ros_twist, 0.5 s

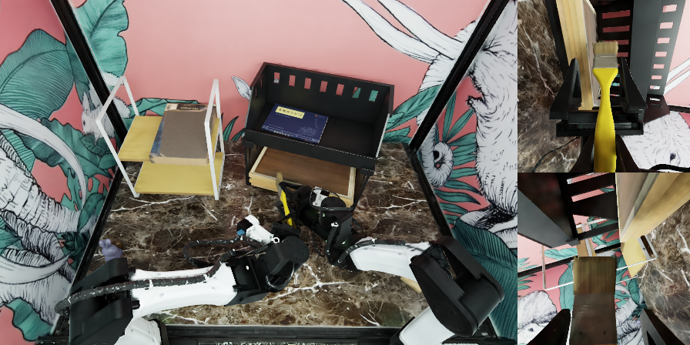R 369 -12 184, 74 66 -14, -27 11 -96, 64. L 265 -26 218, 91 -29 -29, 26 -13 96, 17. Camera -120 52 880, 63 0 -77, 1 -100 0

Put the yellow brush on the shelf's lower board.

right_twist: {linear: {x: -0.059, y: -0.075, z: 0.004}, angular: {x: -0.01, y: 0.01, z: 0.01}}
right_gripper: {position: 0.065}
left_twist: {linear: {x: -0.004, y: 0.079, z: 0.005}, angular: {x: 0.03, y: 0.01, z: 0.01}}
left_gripper: {position: 0.000}
